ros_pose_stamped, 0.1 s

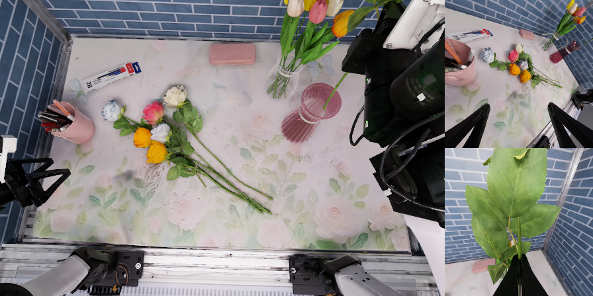R 426 -238 474, 98 -20 -7, -19 -98 6, 3. L 236 380 196, 59 -59 -54, -35 -80 49, 92. Camera 146 -9 747, 26 0 -96, 3 -100 1
right_pose: {position: {x: 0.4260, y: -0.2384, z: 0.4741}, orientation: {x: 0.731, y: -0.049, z: 0.675, w: 0.088}}
right_gripper: {position: 0.0031}
left_pose: {position: {x: 0.2360, y: 0.3798, z: 0.1956}, orientation: {x: 0.876, y: -0.071, z: 0.363, w: 0.310}}
left_gripper: {position: 0.0920}

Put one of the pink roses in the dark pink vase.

right_pose: {position: {x: 0.4330, y: -0.2472, z: 0.4970}, orientation: {x: 0.701, y: -0.059, z: 0.706, w: 0.080}}
right_gripper: {position: 0.0000}
left_pose: {position: {x: 0.2362, y: 0.3800, z: 0.1958}, orientation: {x: 0.876, y: -0.071, z: 0.363, w: 0.310}}
